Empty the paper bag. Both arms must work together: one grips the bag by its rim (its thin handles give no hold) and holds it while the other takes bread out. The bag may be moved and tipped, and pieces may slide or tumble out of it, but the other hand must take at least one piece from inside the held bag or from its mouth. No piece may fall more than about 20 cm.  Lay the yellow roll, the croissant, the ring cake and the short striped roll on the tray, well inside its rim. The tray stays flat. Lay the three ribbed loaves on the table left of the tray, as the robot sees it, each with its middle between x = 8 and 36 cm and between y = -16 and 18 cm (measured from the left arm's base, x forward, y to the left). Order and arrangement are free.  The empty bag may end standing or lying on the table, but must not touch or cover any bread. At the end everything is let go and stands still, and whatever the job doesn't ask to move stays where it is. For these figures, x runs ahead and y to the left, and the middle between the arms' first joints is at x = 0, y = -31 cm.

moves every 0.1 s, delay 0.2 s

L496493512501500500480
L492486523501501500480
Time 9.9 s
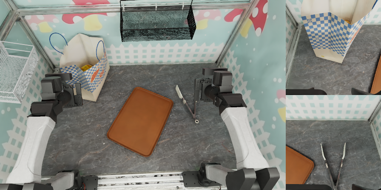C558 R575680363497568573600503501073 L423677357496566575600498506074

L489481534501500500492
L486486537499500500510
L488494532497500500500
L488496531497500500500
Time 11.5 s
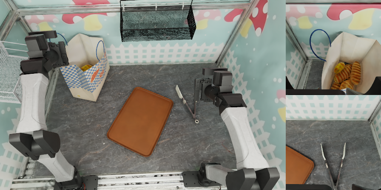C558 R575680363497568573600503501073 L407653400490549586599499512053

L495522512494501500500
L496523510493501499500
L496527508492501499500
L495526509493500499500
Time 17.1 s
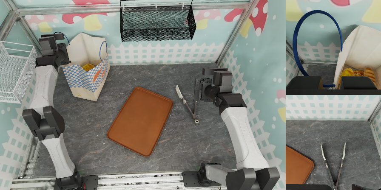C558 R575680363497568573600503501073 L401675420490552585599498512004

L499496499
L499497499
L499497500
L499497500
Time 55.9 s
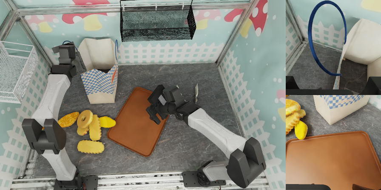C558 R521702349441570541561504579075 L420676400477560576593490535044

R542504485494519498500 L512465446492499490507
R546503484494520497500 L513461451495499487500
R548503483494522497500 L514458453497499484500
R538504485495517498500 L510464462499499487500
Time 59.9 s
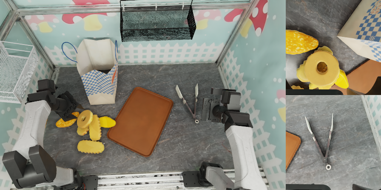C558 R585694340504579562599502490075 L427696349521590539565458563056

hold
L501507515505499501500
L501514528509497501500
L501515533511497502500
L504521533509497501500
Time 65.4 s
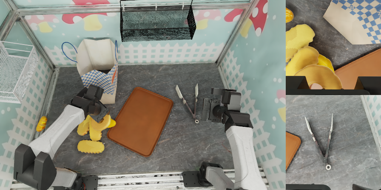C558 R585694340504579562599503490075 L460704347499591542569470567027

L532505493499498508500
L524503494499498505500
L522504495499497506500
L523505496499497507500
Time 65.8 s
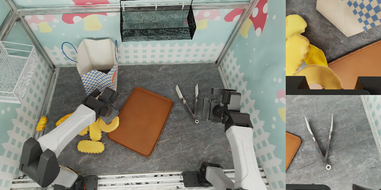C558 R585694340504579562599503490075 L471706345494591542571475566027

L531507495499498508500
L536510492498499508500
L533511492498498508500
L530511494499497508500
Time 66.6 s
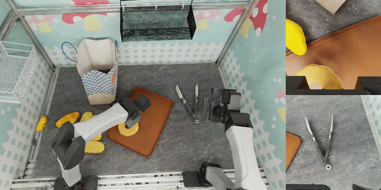C558 R585694340504579562599503490075 L494714343483590540575486565027

L519510499501499503500
L520510501501499502500
L526512504502500500500
L527513503502501500500
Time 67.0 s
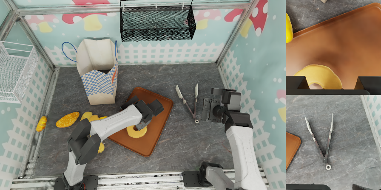C558 R585694340504579562599503490075 L503718343480589541575488565027

L518509501
L510509502501500500500
L504509501501500501500
L502511501500500502500
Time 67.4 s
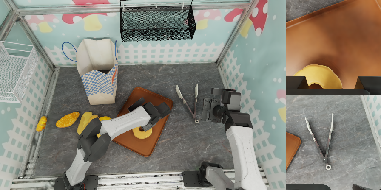C558 R585694340504579562599503490075 L510723343480589541576488563027

L502514500
L502514499499500502500
L502512499500500502500
L502511499
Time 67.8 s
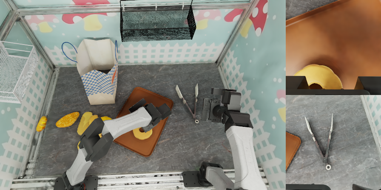C558 R585694340504579562599503490075 L509725342478589540577490564027

L500511499500500502500
L499511499499500502500
L499510500
L499508500
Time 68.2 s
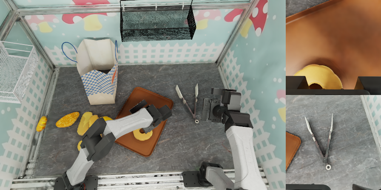C558 R585694340504579562599503490075 L510727342477589540577492563027

L499506500
L499505500
L499505501
L499505501
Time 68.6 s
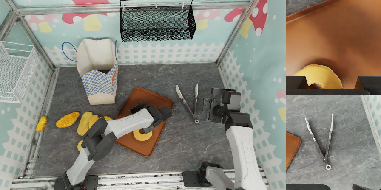C558 R585694340504579562599503490075 L509728342476589539577493563027

L500505500
L499504500
L499503500
hold
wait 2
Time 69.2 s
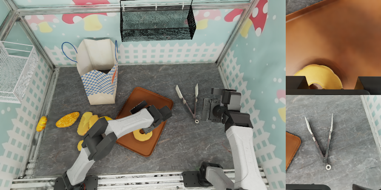C558 R585694340504579562599503490075 L510729342476589539577493563027

hold
hold
hold
L500500501500500500526
L500500501500500500526
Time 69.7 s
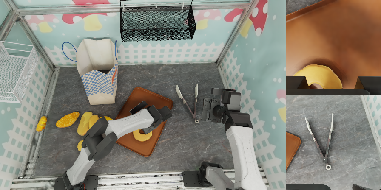C558 R585694340504579562599503490075 L509729341476589539577493563027

L500500501500500500516
hold
hold
hold
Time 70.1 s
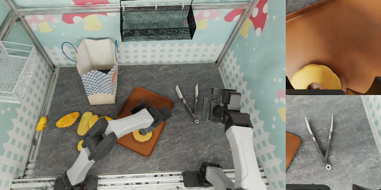C558 R585694340504579562599503490075 L509729341476589539577493563051

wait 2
L498485493499497501500
L495471486498494502500
L491461491499489498523
L488456496501487494523
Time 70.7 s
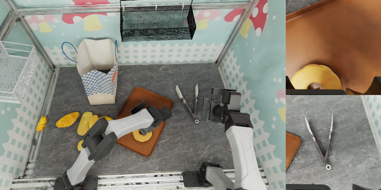C558 R585694340504579562599503490075 L509728341474589538576494565051

L474461500500484493512
L462462501500482493500
L460470501498483494500
L458477499497483495500
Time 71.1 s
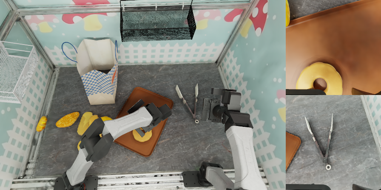C558 R585694340504579562599503490075 L505721342473589537566489574074

L459482496496483495500
L464484493496485494500
L463481495496485493500
L462480496497484493500
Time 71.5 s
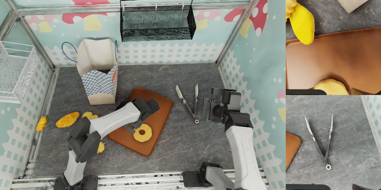C558 R585694340504579562599503490075 L490718343467589531553490584074

L466481496497485493500
L464482496497485493500
L462484496497484493500
L464485494496486493500
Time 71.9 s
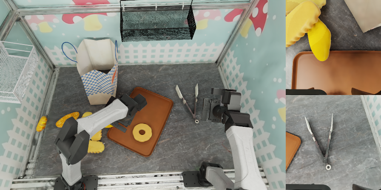C558 R585694340504579562599503490075 L478716345465590526538489592074

L464484496497485493500
L463484496497485492500
L466486494497486493500
L464486494497485493500
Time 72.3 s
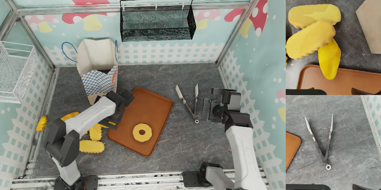C558 R585694340504579562599503490075 L465714347465592519523489597074

L465486495497485492500
L467487494497486493500
L465487495497486493500
L465488494497486493500
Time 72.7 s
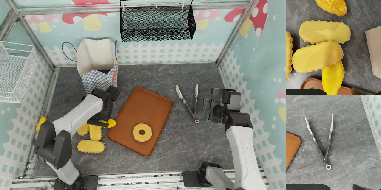C558 R585694340504579562599503490075 L451712349465593512505489599074

L467488494496487493500
L466488494496486493500
L466488495496486493500
L469488495497487493500
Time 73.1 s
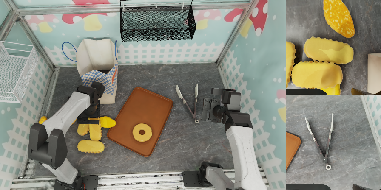C558 R585694340504579562599503490075 L438712351466594505487490599074

L469487497497487493500
L469487500497486493500
L472487502497487493500
L472489505496487493500
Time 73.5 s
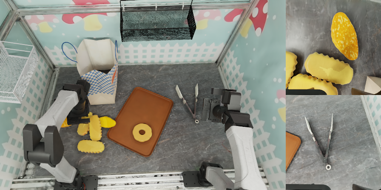C558 R585694340504579562599503490075 L425711351468595497469493595074

L476492504495488493500
L479493502495489494500
L486492500496491494500
L491492501497493495500
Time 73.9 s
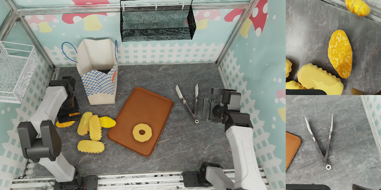C558 R585694340504579562599503490075 L412711354471595490454495589074

L495491503499495495500
L496492504500496495500
L497492503500496495500
L498492503500497495500
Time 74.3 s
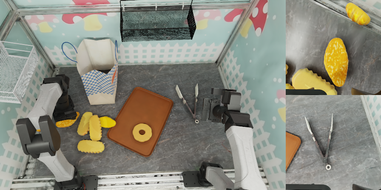C558 R585694340504579562599503490075 L408711355473595487450497586074

L499492503500497495500
L499492503500497496500
L499492503500497496500
L501492502500498496500
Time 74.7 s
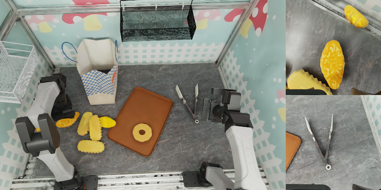C558 R585694340504579562599503490075 L405711357473595487447497585074

L503492500500498496500
L504492498500499496500
L505491498500499496500
L505491498500499496500
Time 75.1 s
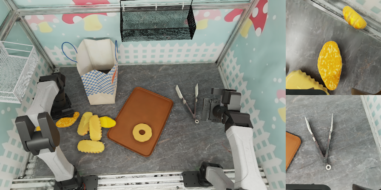C558 R585694340504579562599503490075 L404711358473595487446497584074

L505491498500499496500
L504493498500499496500
L503495498500499497500
L502497498
L501498500
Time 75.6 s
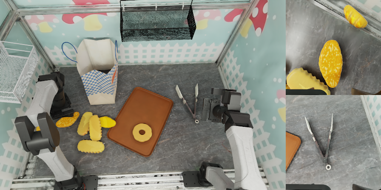C558 R585694340504579562599503490075 L405710357477596486445499584074

L500498501
L500498501
L499498501
L499498501
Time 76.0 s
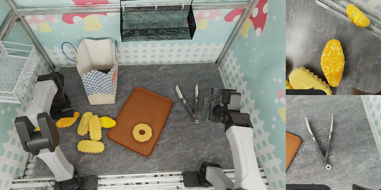C558 R585694340504579562599503490075 L405710357478596486445500584074

L499498501
L499498501
L500498501
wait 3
L496510511506501502500
L492521520511502503500
L492522519511502502500
L491531511507502502500
L491533506505502502500
L493529502503502501500
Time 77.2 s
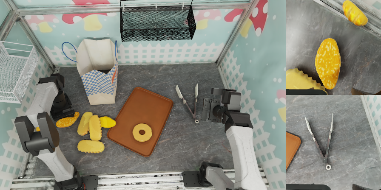C558 R585694340504579562599503490075 L404715360476597492445494583074

L494527497501502501500
L495524496500502501500
L496525492498502500500
L497524491497502500500
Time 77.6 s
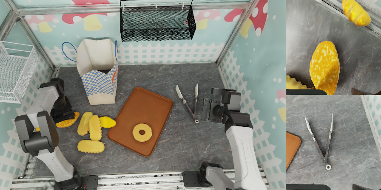C558 R585694340504579562599503490075 L402722359476597493445493583074

L497520494
L498519493497502500500
L499519491496502500500
L499521489495501500500
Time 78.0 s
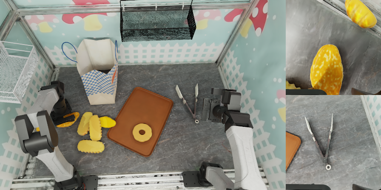C558 R585694340504579562599503490075 L401724358476597492444493583074

L500521487494501500500
L499522487494501500500
L499522488494501500500
L499520489495501500500
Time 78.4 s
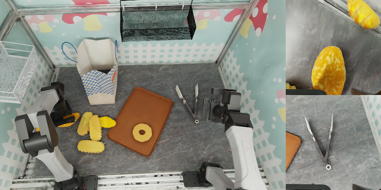C558 R585694340504579562599503490075 L402725356477597490444495583074

L499519491495501500500
L499518492496501500500
L499518492496501500500
L499518492496501500495
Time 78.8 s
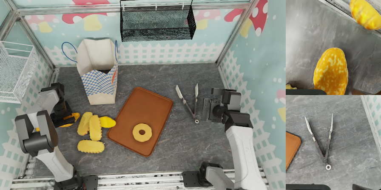C558 R585694340504579562599503490075 L401726355477597489444496583074

L500517493496502500495
L500515494496502500495
L499509497498501500495
L499504499499501501495
L499501500500501501495
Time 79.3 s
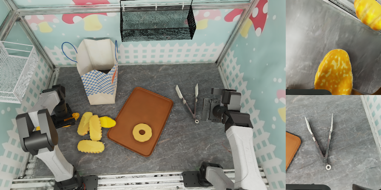C558 R585694340504579562599503490075 L402730353478597486445499583062

L499501500500500501495
L499501500500500501495
L499500500500500501495
L499500500500500501495
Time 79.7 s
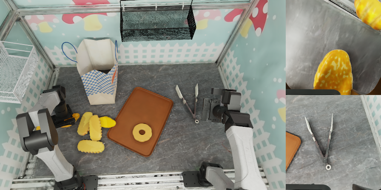C558 R585694340504579562599503490075 L402731353478597487445499583059

L499500500500500500495
L499500499500500500507
hold
L501482488494504499500
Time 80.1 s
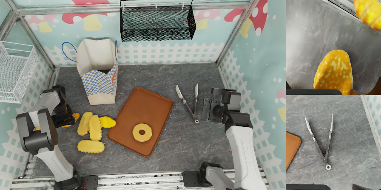C558 R585694340504579562599503490075 L402731354477597487445499584057

L503464476489508499500
L508453484492514500500
L513447497497518502500
L522449502502522502500
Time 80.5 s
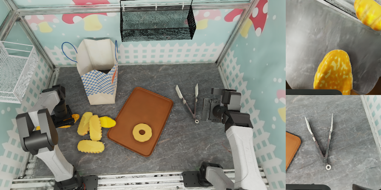C558 R585694340504579562599503490075 L402727351477596482450504586057

L532453502503525502500
L538459497502526502500
L538463495502525502500
L539465494503525502500
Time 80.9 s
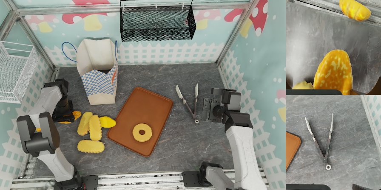C558 R585694340504579562599503490075 L410718353472595489471503596057

L540466493504525502500
L542467492504525502500
L543470490504525502500
L529476490503517501500
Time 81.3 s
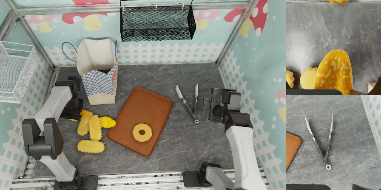C558 R585694340504579562599503490075 L423712353468595499497500600057

L528478490503517501500
L532480489502519501500
L526482489502516501500
L533482489502519501500
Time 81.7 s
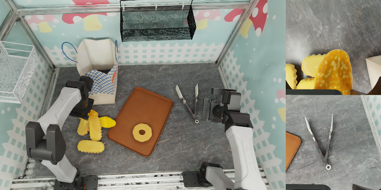C558 R585694340504579562599503490075 L433709352467594507516499599057

L535482490504520500500
L527482492504516500500
L534483494504519499500
L536484497505520499500
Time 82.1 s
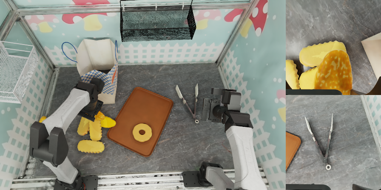C558 R585694340504579562599503490075 L445709349467594513536500593057

L530485500505517498500
L537486502506519497500
L541488505505521497500
L533488507505517497500
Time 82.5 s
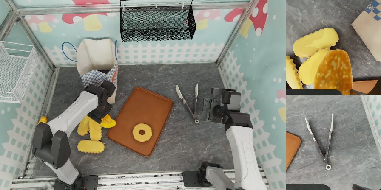C558 R585694340504579562599503490075 L454709347469593518553501585057

L539491508504520497500
L541495508503522497500
L547498510502526497500
L552500511501529496500
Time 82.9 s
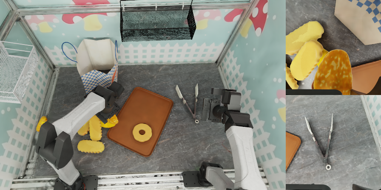C558 R585694340504579562599503490075 L463709348474593525568500573057

L551501513499529496500
L549502514498529495500
L548504515496530495500
L546506515495531495500
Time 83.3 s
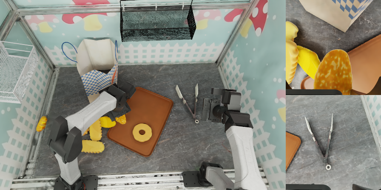C558 R585694340504579562599503490075 L476713352480593530585502552057

L544508519494530495500
L542510521493530495500
L540508526496525494500
L536505526499520493500
